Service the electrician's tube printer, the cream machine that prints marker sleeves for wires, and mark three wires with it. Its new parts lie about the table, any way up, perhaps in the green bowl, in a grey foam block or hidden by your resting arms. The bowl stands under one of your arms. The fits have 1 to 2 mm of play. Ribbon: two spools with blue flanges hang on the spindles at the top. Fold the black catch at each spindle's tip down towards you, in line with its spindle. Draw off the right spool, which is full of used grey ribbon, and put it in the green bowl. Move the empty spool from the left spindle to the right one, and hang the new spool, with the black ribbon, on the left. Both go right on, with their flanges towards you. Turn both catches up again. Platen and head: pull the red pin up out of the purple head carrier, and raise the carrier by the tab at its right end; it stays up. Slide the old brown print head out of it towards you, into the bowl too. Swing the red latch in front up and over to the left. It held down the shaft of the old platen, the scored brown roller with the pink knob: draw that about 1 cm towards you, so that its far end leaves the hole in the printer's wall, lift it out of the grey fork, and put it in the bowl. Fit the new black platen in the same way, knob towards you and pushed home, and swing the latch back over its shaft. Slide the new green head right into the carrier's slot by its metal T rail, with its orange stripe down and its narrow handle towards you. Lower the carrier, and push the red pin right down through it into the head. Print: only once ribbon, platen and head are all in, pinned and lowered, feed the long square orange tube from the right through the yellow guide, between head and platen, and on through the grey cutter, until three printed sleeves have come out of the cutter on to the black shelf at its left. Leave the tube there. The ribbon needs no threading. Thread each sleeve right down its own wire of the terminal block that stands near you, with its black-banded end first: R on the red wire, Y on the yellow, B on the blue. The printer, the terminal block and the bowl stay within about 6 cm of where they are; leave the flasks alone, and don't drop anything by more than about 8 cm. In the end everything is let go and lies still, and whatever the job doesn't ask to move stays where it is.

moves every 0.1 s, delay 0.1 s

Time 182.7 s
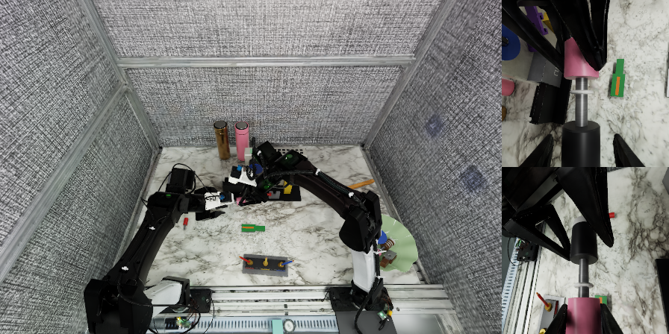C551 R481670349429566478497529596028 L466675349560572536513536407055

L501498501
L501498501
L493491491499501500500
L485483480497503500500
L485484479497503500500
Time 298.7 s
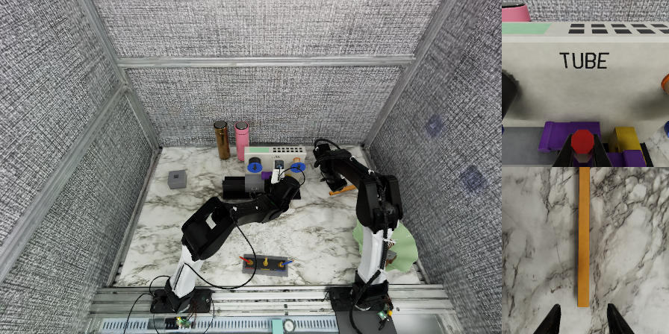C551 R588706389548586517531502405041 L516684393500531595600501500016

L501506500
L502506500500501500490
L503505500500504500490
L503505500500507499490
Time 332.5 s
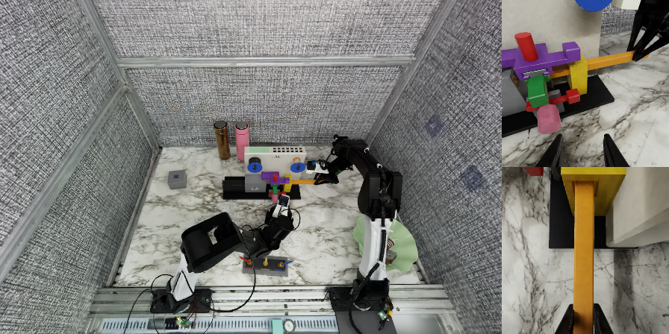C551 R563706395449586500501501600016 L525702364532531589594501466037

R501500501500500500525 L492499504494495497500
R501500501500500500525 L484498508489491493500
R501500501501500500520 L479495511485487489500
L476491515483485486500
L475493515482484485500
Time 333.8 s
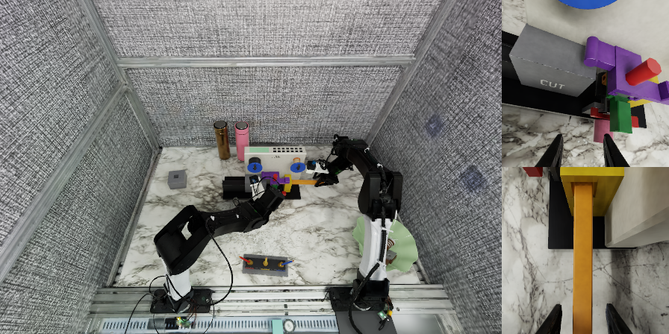C551 R563705395448586500501501600039 L505699374512562577593465513037

R515469500501511507500 L483499503484489489500
R510474499502516510500 L481497504483488488500
R506483496501519513500 L477495507481486487500
R506489499501522514500 L476494508480485486500
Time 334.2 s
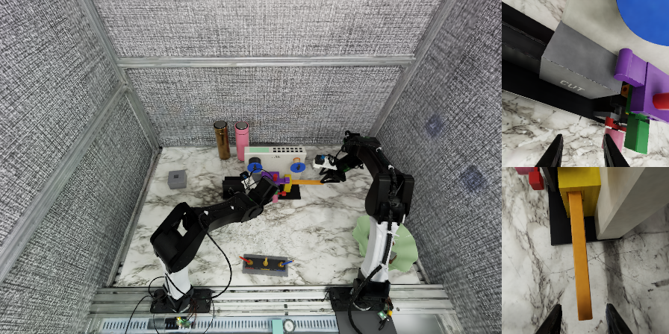C551 R568697394444582508513500599039 L498699377510572568586459531037

R506492505503523514461 L477495506480486486500
R507494508504523514461 L477499503479486486500
R507495509505523514482 L477503501478486487500
R508495510506524515500 L477504501477486487500
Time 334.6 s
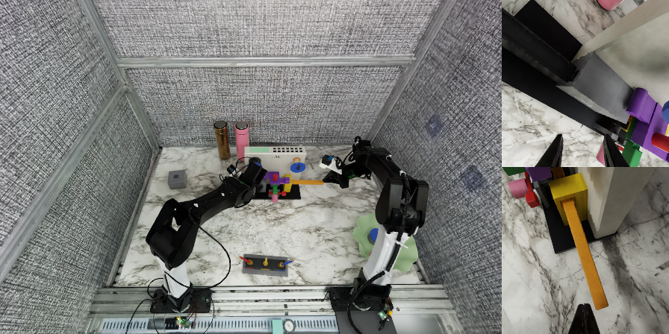C551 R570696390437575520534504594000 L490695381511581558573454551037

R509496510506524515500 L478506502476486487500
R509497511506524515500 L478511501475486487500
R510497514507524514500 L478513499475486487500
R511498515508524514500 L478512498475487487500
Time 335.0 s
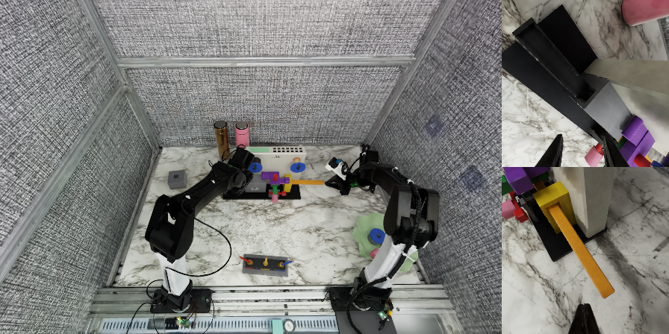C551 R572698387434566536555510583000 L482692385515588546556454569037

R512498516508524514500 L479510498475487487500
R513497518509524513500 L480508499475486487500
R513496520509524513500 L480508498475486486500
R514495521510524513500 L480509497474486486500
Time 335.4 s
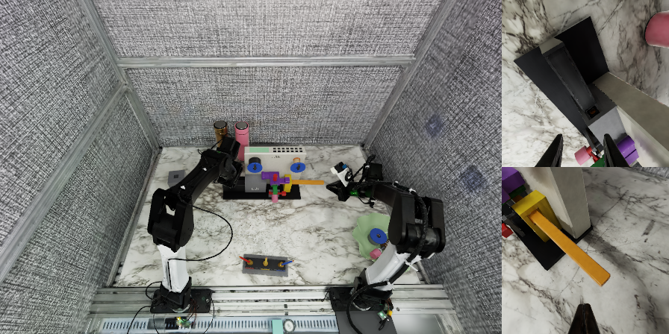C551 R574702386437558552571518568000 L475692389521592533539462584037

R515494523510525513500 L480508496474486486500
R517494524510526512500 L480508496474486486500
R519493527510526511500 L481507494473486485500
R520492530510527510500 L482507493473486485500
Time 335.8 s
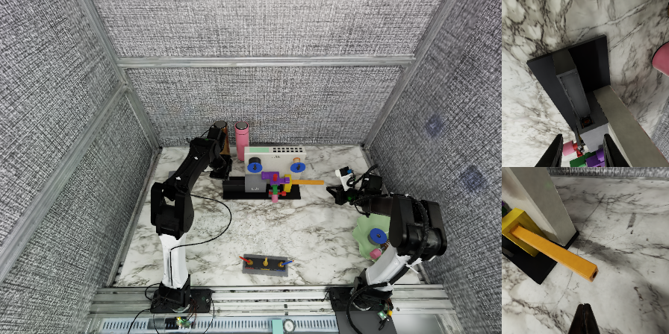C551 R575705387442548566581528551000 L467691393529593521521473594037

R517492527509521507500 L489508489478490489500
R516496526507520507500 L494514488480492490500
R514499524506518507500 L499518488481493491500
R513502522505518507500 L499520494482493491500
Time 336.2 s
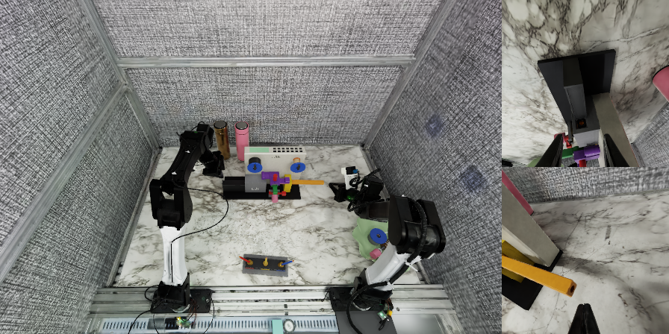C551 R579704392452540578587533537000 L461691395537592511508485599037

R512502517504514504500 L500518494485494493500
R507500516504512503500 L499513492488496495500
R504499515504511502500 L501508490491497496500
R501501515504511502500 L503506491493498497500
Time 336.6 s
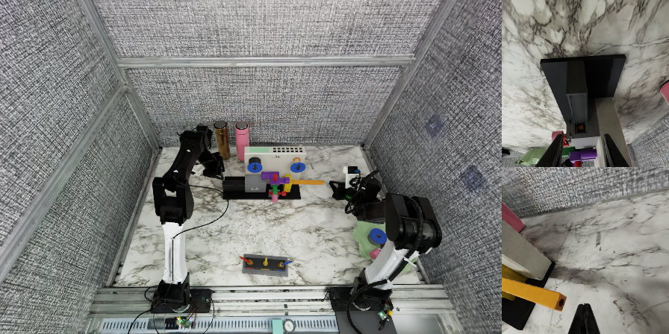C551 R580704395458537583588538528000 L461694395540591506503492600037

R501503514503511502500 L502506492493499497500
R501503514503511502500 L502507492493499497500
R503502513504511502500 L501507493494499498500
R505502511503509501500 L500506496495499499500
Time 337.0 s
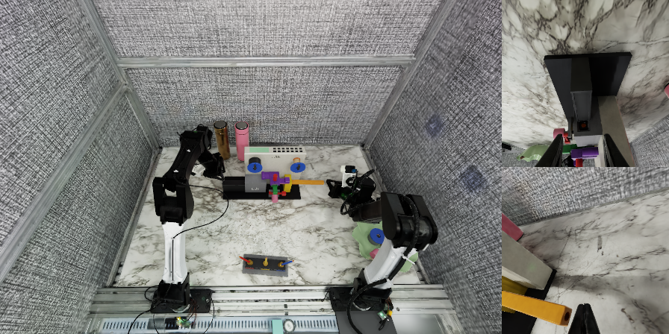C551 R577704397461535585588541523000 L462694394542591503502495600037

R507502509503507500500 L499504498
R508502508503506499500
R507501508503505499500
R507502507503505499500
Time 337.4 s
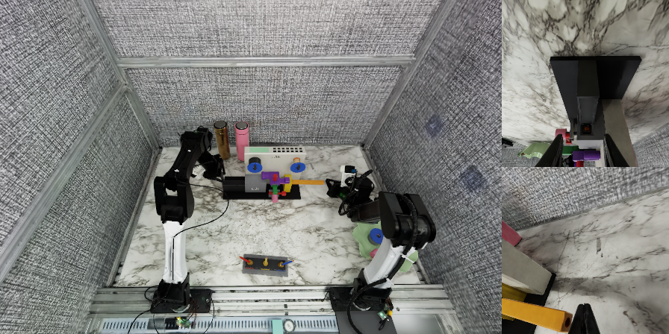C551 R577704398464534587588542520000 L462696393543590500501499600037

R506503507503504499500
R505502506503504499500
R503499504503502499500
R502496503
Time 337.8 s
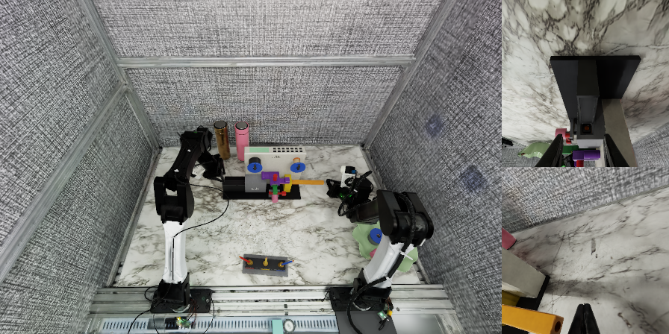C551 R578706399467534588589542518000 L462695393543590500501499600037

R501497501
hold
hold
hold
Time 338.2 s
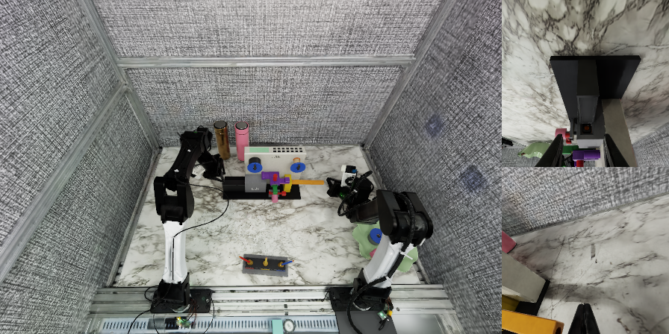C551 R579704400467532589590541518000 L462695393543590500501499600037

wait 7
R497502500
R494502500499501500500
R493501500
R491501500499500500500
R494501500
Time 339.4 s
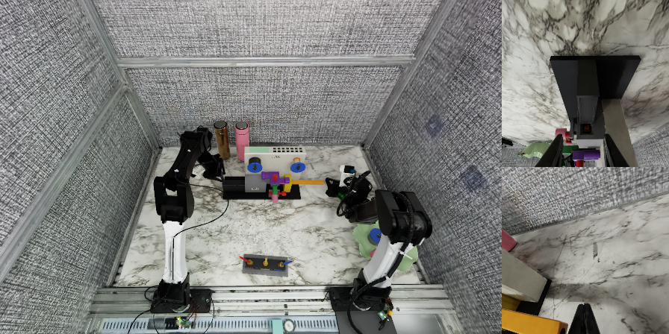C551 R577705400467532589589540519000 L462695393543590500501499600037

hold
hold
hold
hold
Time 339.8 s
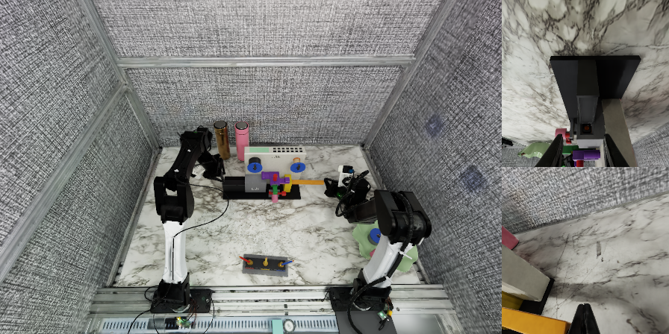C551 R576705400466532589589540519000 L462695393543590500501499600037

R498500500
R496500500499501501500
R493500500
R491499501500502500500
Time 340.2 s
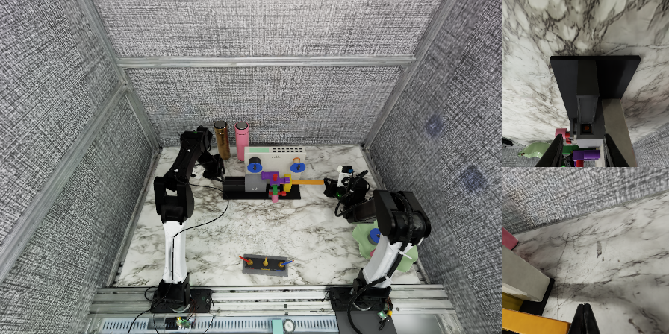C551 R575705400467533589589541518000 L462695393543590500501499600037

R488499501
R485498500
R483498500
R482497501
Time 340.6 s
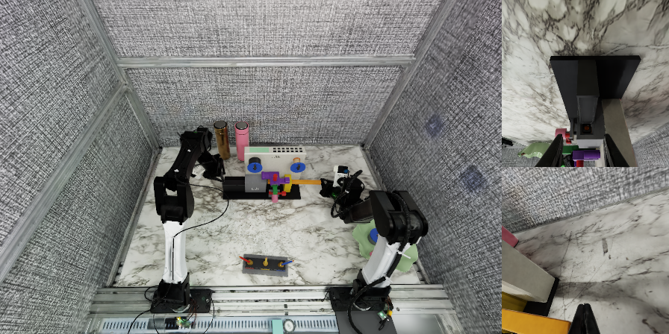C551 R570706400468534588590541517000 L462695393543590500501499600037

R482495502
R483495502
R483495502
R483494503
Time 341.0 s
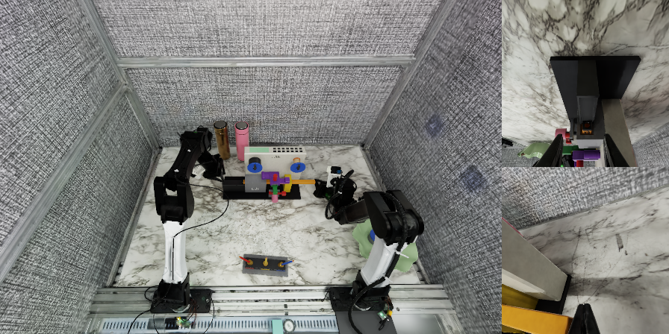C551 R563706399467535588590541517000 L461695393543590500501499600037

R483494504
R483494504502502501500
R483493505503502501500
R483492506503502501500
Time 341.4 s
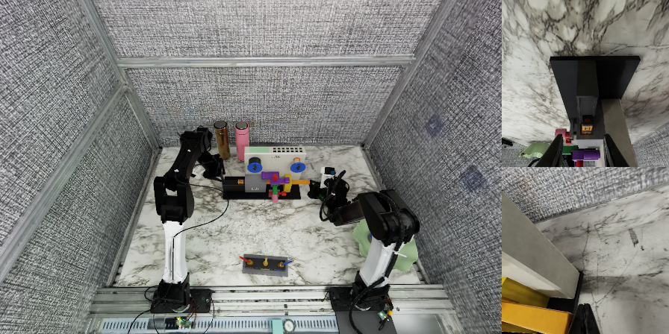C551 R557707398467536588590541517000 L461695393543590500501499600037

R483491507503501501500
R483489508504501501500
R488489509504501501500
R489491508503502501500
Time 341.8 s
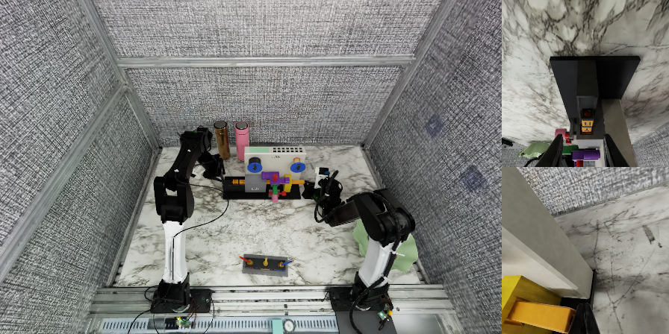C551 R551707398467536587590541517000 L461695393543590500501499600037

R490492507503502501500
R489492507503501501500
R492492506503500501500
R493492507503500501500
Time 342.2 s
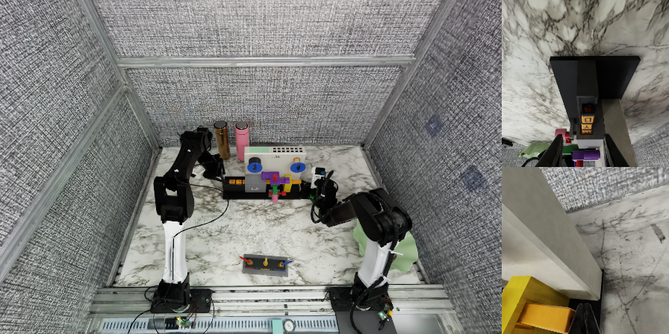C551 R548707398468535588590541517000 L461695393543590500501499600037

R493491507503501501500
R493491507503500501500
R492491506503500501500
R492491506
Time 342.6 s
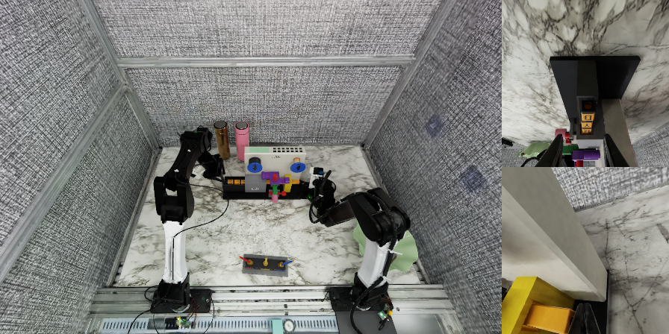C551 R546707398467535588590541517000 L461695393543590500501499600037

R492492506
R494492506
R497493506
R499493506
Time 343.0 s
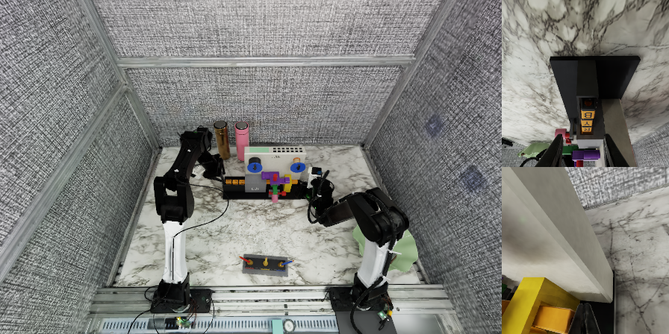C551 R544706398467535588590541517000 L461695393543590500501499600037

R499493506
R499494505
R499497503
hold
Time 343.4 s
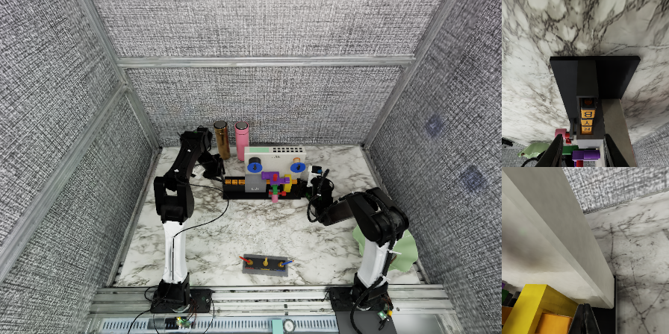C551 R544705400467533589590541518000 L461695393543590500501499600037

hold
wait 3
R507498492500499499500 L504506501500500505500
R514498484499498499500 L507512503500499510500
R521489475499498497500 L509517504500499513500
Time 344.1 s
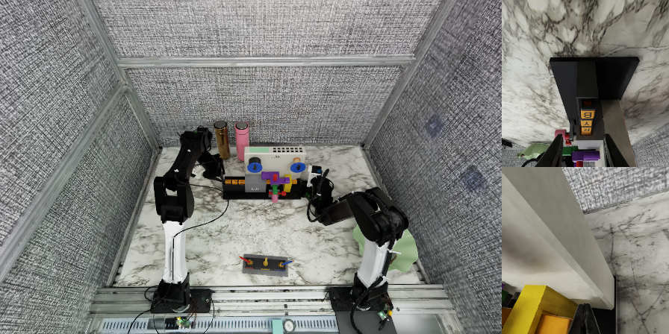C551 R544706399468534588590541517000 L461696393541591501501499600037

R526476471500498495500 L513520504499499514500
R520470478502498496500 L510517503499498512500
R517472475501497493500 L504511502500498508500
R517482469496495490500 L499505501500497505500
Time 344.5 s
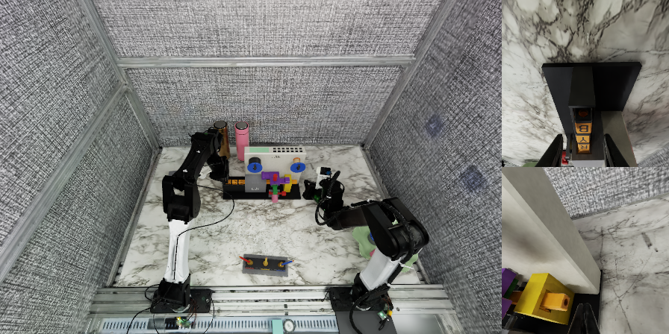C551 R551698393469533589591539517000 L465701394530595500502499600037

R517490467494495489500 L498503500500498503500
R519487467494495488500 L499502499
R519490464492495487500 L499502498
R518495464491495488500 L500502498
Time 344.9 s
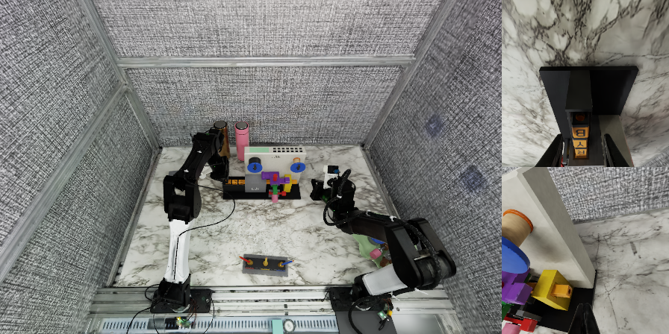C551 R557689386470535589593531519000 L464701395528596501501498600037

R519495462491495487500 L500504499
R520496460490495487500 L501506500
R519496460490495487500 L501508500
R519491461490495487500 L501511499
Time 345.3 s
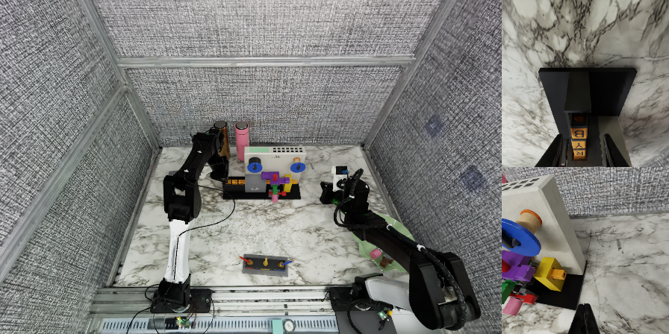C551 R563682377473541587596521520000 L464701396527596502500498600037

R518488463491494487500 L501513497
R517487465492494488500 L501514496
R511495471493495491500 L501509497
R508499474492495492500 L501503499
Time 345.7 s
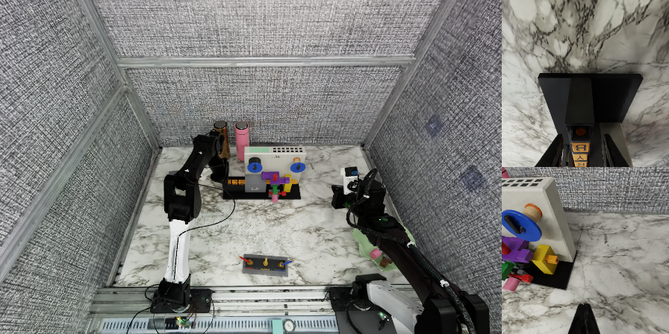C551 R570675368476547585597511521000 L464705395527596501500499600037

R507500476493495493500
R508495478495496494500 L501500498
R506491480497496495500 L501500498
R504492483498496496500 L501500497
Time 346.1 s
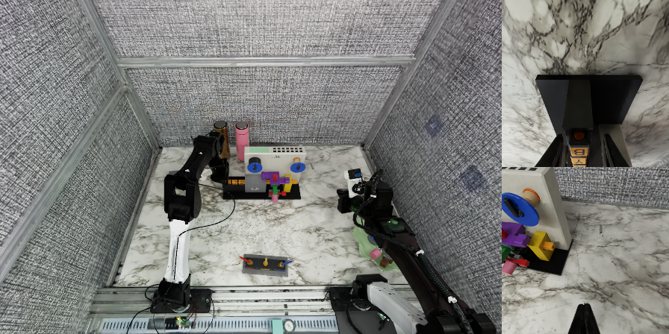C551 R573674363478553582597506522000 L464705395527596501500499600037

R503494485498496497500 L502499498
R503495486498496497500 L501498498
R502494487498496498500 L502497499
R502492488499496498500 L501497500
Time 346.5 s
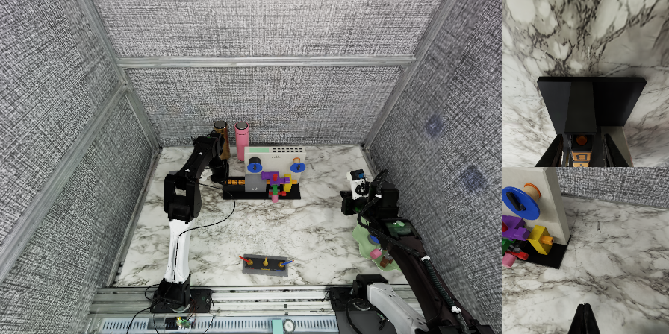C551 R575672360479555581597503523000 L464706395527596500500500600037

R501493489499497498500 L501496500
R500494490500497499500 L501496501
R499496492 L500496501
R499497493 L500496501
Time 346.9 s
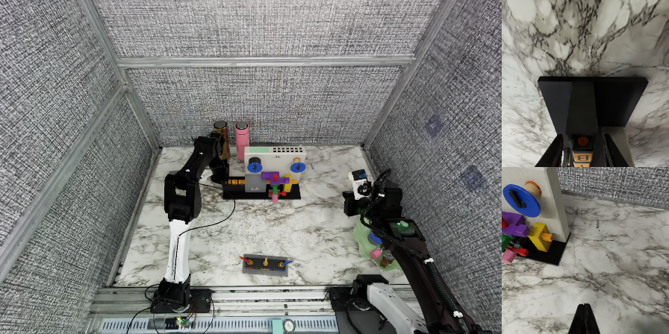C551 R575671359479556580597502524000 L464706394527596500500500600037

R498496494 L500496501
R498496495 L500496501
R498496495 L500496501
R499496496 L500496500
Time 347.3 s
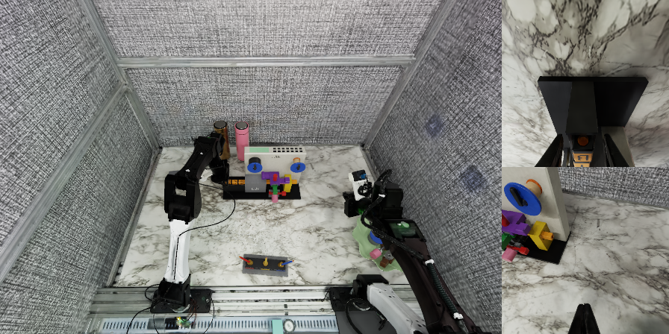C551 R575671358479557580597502525000 L464706394527596500500500600037

R499497498 L500496500
L500497500
L500498500
hold
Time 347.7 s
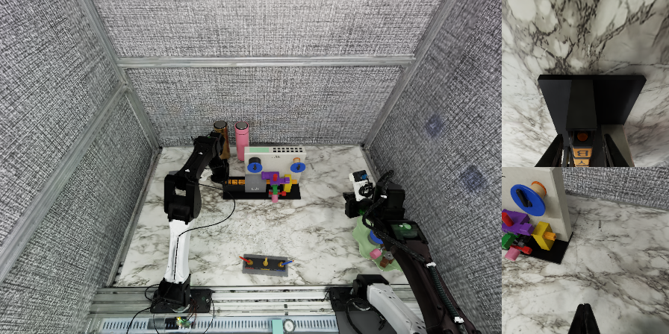C551 R575670357477556580596502526000 L464705395527596501500499600037

hold
hold
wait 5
L500501500500500500463
L500501500500500500463
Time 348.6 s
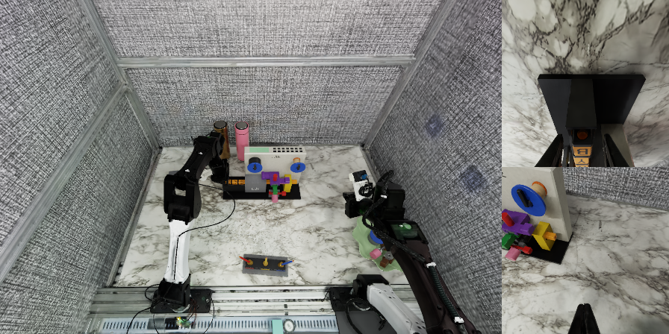C551 R575670357477556580596502526000 L464705395527596501500499600026

L500501500500500500485
L500501500499500500486
L500501500499500500486
hold
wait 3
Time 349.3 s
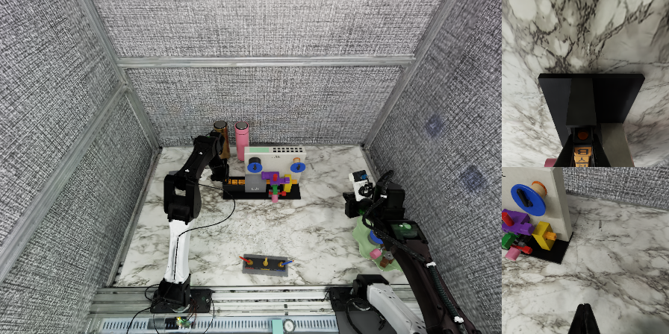C551 R575670357477556580596502526000 L464705395527596501500499600015

L500503500
L500504500
L500504500
L500505500
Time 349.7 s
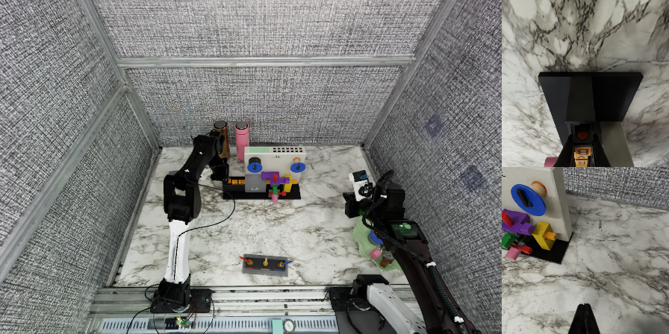C551 R575670357477556580596502526000 L464704395527596501500499600015

L500505499
L500506499
L500505499
L500504499
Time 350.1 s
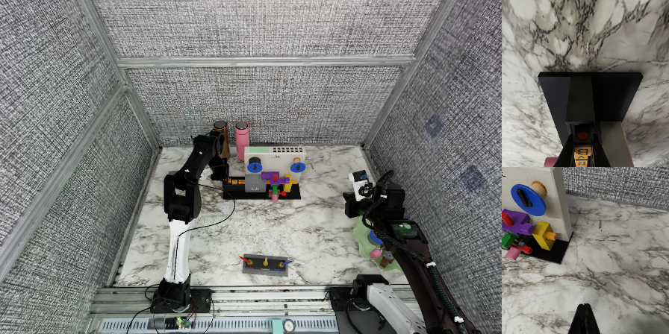C551 R575670357477556580596502526000 L464704395527596501500499600015

L500503500
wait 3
L498494496
L497486493498501501490
L494473491499501500490
